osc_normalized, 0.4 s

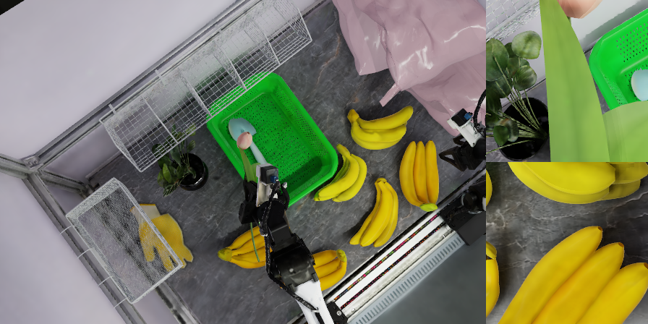R 180 -289 194, 44 30 -85, 6 -95 -30, 67. L 430 212 360, 82 -13 -56, -41 -82 -41, 4. Camera 336 292 1587, 12 -9 -99, -62 -78 0

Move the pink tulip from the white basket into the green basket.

[0.000, 0.000, 0.000, 0.000, 0.000, 0.000, -0.50, 0.098, -0.193, -0.290, -0.022, 0.053, 0.003, 1.00]
